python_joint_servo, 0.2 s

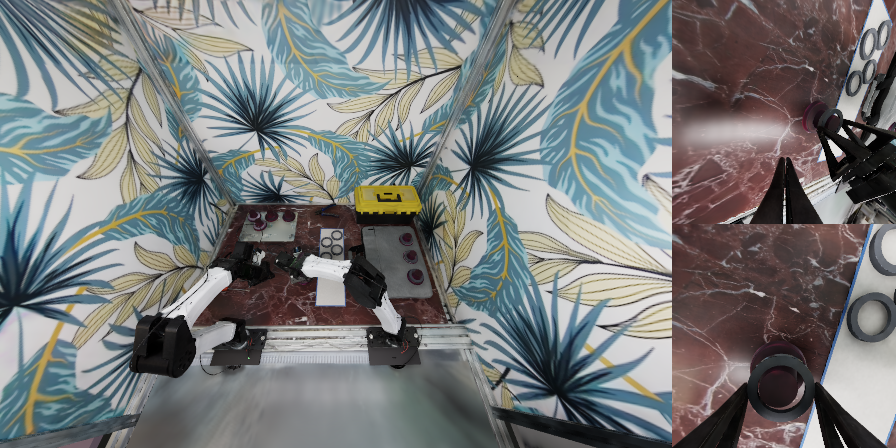R joints 62 121 92 -48 18 45, 252 73 50, 35 5 -94, 26 -96 4, 65. L joints -7 67 41 -44 24 -29, 228 206 89, 23 -44 -87, 22 -84 49, 0. Camera -110 -56 888, 62 -2 -79, -2 -100 2
right.servo_j([1.088, 2.112, 1.613, -0.843, 0.311, 0.778])
right.gripper.move(0.065)
left.servo_j([-0.122, 1.166, 0.707, -0.767, 0.419, -0.499])
left.gripper.move(0.000)

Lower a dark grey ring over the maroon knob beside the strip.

right.servo_j([1.083, 2.123, 1.545, -0.726, 0.308, 0.772])
right.gripper.move(0.024)
left.servo_j([-0.124, 1.175, 0.701, -0.755, 0.419, -0.498])
